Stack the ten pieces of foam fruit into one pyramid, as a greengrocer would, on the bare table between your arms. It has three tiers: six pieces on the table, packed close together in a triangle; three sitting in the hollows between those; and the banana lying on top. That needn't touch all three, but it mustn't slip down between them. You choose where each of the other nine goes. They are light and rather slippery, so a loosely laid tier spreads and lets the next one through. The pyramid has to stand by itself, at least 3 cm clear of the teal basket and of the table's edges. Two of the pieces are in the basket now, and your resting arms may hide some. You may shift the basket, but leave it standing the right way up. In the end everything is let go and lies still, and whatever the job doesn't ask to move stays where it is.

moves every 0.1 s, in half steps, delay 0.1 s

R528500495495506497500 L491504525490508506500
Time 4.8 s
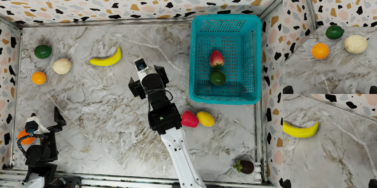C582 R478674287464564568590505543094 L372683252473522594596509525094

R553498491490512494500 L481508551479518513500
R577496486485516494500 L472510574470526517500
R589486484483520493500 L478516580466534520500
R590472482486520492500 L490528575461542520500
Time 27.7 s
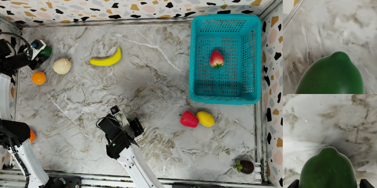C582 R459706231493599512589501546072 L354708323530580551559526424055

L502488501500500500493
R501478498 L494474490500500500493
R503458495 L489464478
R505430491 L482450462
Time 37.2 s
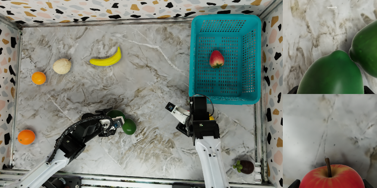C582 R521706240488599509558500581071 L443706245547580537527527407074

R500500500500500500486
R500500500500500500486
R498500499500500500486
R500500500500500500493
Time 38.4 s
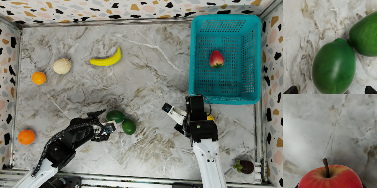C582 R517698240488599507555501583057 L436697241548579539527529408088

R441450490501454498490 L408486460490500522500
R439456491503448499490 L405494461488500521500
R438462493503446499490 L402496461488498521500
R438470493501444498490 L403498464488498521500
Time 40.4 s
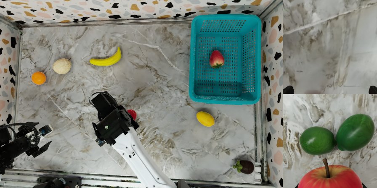C582 R457682239489599494433497574057 L365692228511596526552516416092

R454508476491454500490 L419488464478484502500
R475516479491464500490 L420488462479484500500
R489518482491472500490 L422490463479484497500
R496508486493482501490 L429490463480488495500
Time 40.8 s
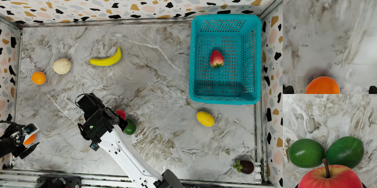C582 R449685238491599491420498560057 L352692225508597521560512421092

R500500488495488502490 L442490465481490496500
R499496490495492502490 L457490467482494495500
R499494490495494502490 L477490471486498497500
R499494490495494502490 L482490471487498495500
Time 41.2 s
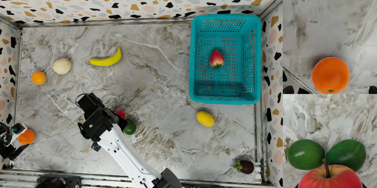C582 R449687238493599490417499555057 L339691223508598517567507426092

R499494490495494502490 L485490473487498495500
R499494490496496503490 L482490474487496495500
R500494491 L484490475487496495500
R501496494 L489490475488498493500
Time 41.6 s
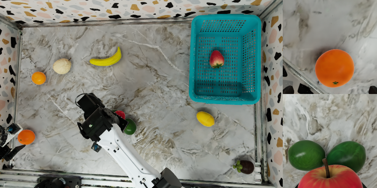C582 R449687237492599488416500554057 L335691222508599515568505427092

R502496497 L490490476488498493500
R502498497 L490490476490498494500
L493490475490496494500
L499490477490498494500
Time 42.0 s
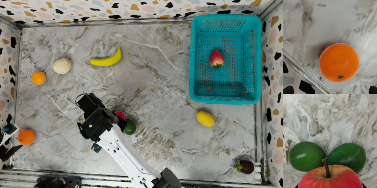C582 R449686236492599487415500553057 L332691222509599514569504428093

L505490480490498494500
R500496500 L508492482491500495500
R499494502 L509492480491500495500
R499494502 L509492480491500495500
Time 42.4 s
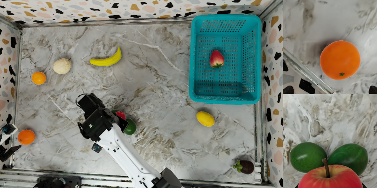C582 R449687236492599487415501553057 L331691221509599514569504428093

R499494502 L509492480491498495500
R499494502 L507492483491498495500
R498492503 L505494487492498498500
R498492503 L503496490
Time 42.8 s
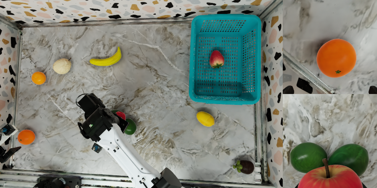C582 R449687236493599487415501553057 L332690220510599511569501428093

R498492503 L504500493
R498492503
R498492503
R498494503
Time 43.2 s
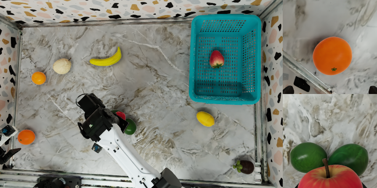C582 R449687236493599487415501553057 L332690218511599509569499428093

R498496503
R499496502
hold
hold
hold
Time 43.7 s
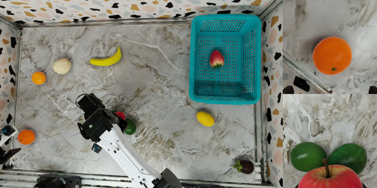C582 R449686236492599487415500553057 L332690218511599509570499428093

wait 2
R487514481 L503524504502502501500
R476528461 L506548506502504501500
R467544440498498499490 L510570506
R463552436 L513578510501506498500
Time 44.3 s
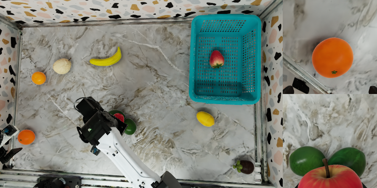C582 R447688233492599488415499552057 L333693218511599509570499428093

R464556445 L507570513
R471554458 L504556514
R478544469 L502540513
R485542485 L503532511
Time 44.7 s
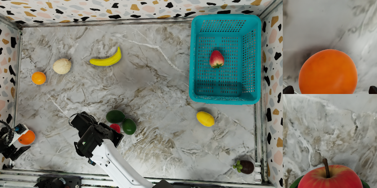C582 R442694223493599487414501550057 L334703219512599508568497427093

R494540494 L504528509
R498540499 L507526504
R501538498 L508524502
R501528498 L509518500
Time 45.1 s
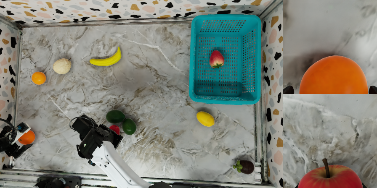C582 R440700221492599488415499552057 L334706220510599509568500427093

R505528498 L509514500
R509530500 L510512499
R513534501 L511512497
R514536503 L512512495
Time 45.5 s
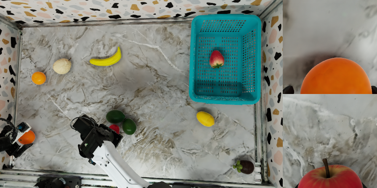C582 R439701222490599489415498552057 L333707221510599510568501427093

R513534501 L512510495
R512530500 L511508497
R513528498496502495490 L506504501
R514526499496502495490 L503502502
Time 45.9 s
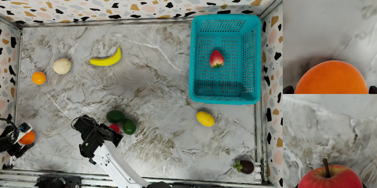C582 R439702222490599489415497552057 L334708220511599509568499427093

R515526497494502494490
R515524497494502494490
R513522498496502495490
R508520498
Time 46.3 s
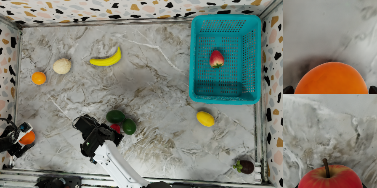C582 R440703222490599489415498553057 L335708220511599509568499427093

R504516497
R501510498
R501510498
R501510498
R501510498
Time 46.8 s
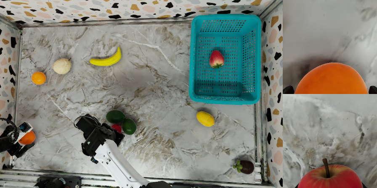C582 R441705222491599488415499553057 L335708220511599509568499427093

R501506498
hold
hold
hold
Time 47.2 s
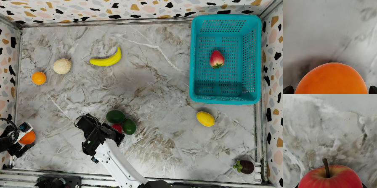C582 R441706222492599488415500553057 L335708220511599509568499427093

R500498500500500500519 L501500498500500500493
R500498500500500500519 L501500498500500500493
R500500500500500500514 L501500498500500500486
L500498500500500500486
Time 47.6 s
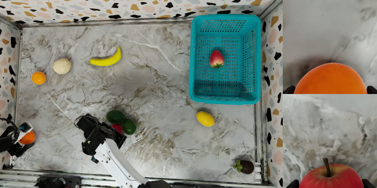C582 R441706222492599488415500553074 L335708220512599509568499427087

L497498501500500500486
L497498501500500500486
L497498501500500500486
L497498501500500500486
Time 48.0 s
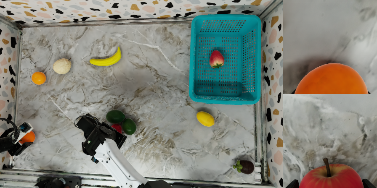C582 R441706222492599488415500553075 L335709220512599509568499427064

L497498501499500502486
L496498503500500500486
L496498503500500500493
L496498503501500503493
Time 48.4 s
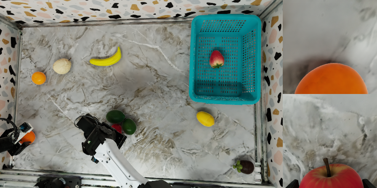C582 R441706222492599488415500553075 L335709220512599509568499427060

R502480501 L496478500501500503493
R504460505 L495458497
R507432508 L510434499
R507408513 L526420499
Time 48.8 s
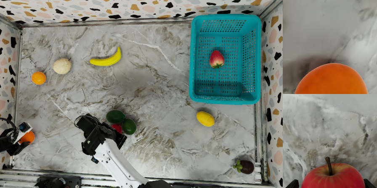C582 R441704222492599487415500553075 L335707220512599509568498427060

R518402517502510501500 L553426500499502502490
R533404519500520500500 L572440502
R555416524500532500500 L586460502496502500490
R565416532503540502500 L586470502495502502490
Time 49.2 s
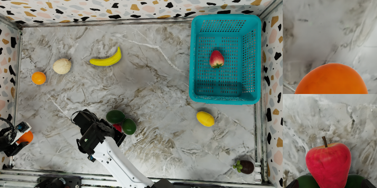C582 R443695226492599487419501558075 L342697223511599510565500424060

R571422537507546504500 L586478502495502502490
R573434537505548503500 L584486497495500502490
R576452536503548502500 L583490496494500503490
R574462539503550502500 L582488498495500504490
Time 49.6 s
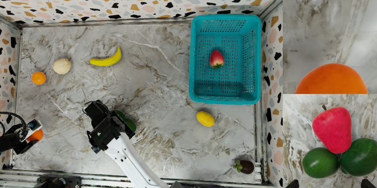C582 R453688232489599490432500573075 L356693226512599509561499421060

R574464539505550503500 L580488501497502505490
R570460544510550503500 L577488502497502505490
R568458547511550504500 L574488503499500506490
R566458551511552504500 L574484507501500507490
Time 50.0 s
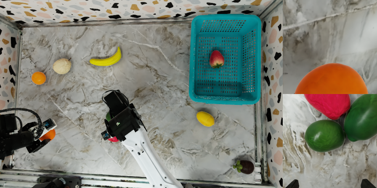C582 R467686239488599492457502590075 L373692227513599504555497416060

R568460550511552504500 L573480513503498506490
R570462551512552502500 L573478518504498505490
R571460549512552502500 L571478521504496505490
R570460551512550502500 L572484520503496504490
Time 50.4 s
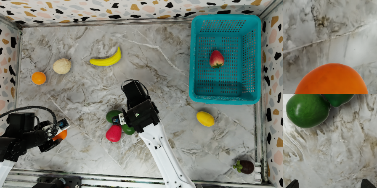C582 R478684247486599496482502598075 L387690228512599504550497414060

R572458552512550502500 L572486520502494505490
R571458553513550501500 L573486520503492504490
R570454555515550502500 L575484521504490505490
R568452559516550500500 L574484523504488505490
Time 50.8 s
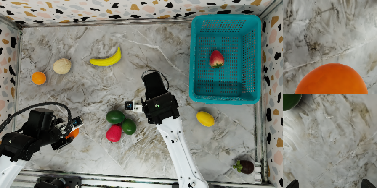C582 R491683254485599499509502600075 L401688230512599503548497412060

R571454561516550500500 L574484523504488505490
R572458559514550499500 L574484523505486503490
R573466557512550500500 L572484522505484503490
R574474555507550499500 L575484521505484503490
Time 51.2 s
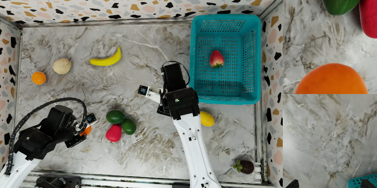C582 R502678262484598508534498594075 L415686233512599503550497413060

R574480555505550498500 L574484523505482503490
R575482554505550498500 L576484524505482503490
R575480551505548498500 L574486523506480501490
R576478552505548498500 L574486523504478500490
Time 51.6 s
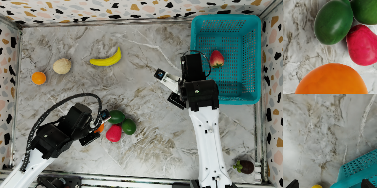C582 R514676270486598513557497582075 L429684236512599504554497416060

R576478552505546498500 L575492521504478500490
R577480550505546498500 L576496524504478500490
R577480547504546497500 L564508520506478501490
R577480547504546497500 L552518518505478503490
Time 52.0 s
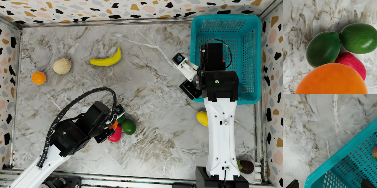C582 R525674278488598518575497567075 L443684238513599505560496420060

R577478547508546498500 L531524518505478503490
R577480543512546500500 L521524521507480499490
R578482541516544500500 L512512520510486499490
R579482547521544500500 L507504520510490499490
